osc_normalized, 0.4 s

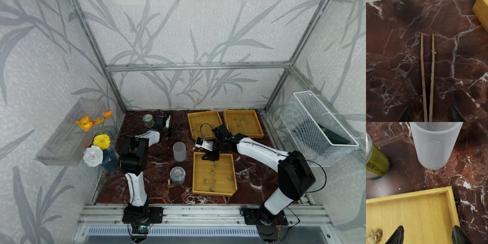R 287 -20 113, 11 59 -80, 98 -22 -2, 53. L 503 214 59, 68 -14 -72, -19 -98 0, 35. Camera -125 69 888, 64 4 -76, 2 -100 -3

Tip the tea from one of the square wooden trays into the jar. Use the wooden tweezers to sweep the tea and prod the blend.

[0.175, -0.220, -0.056, 0.086, -0.018, 0.090, 0.23, 0.000, 0.000, 0.000, 0.000, 0.000, 0.000, 0.26]
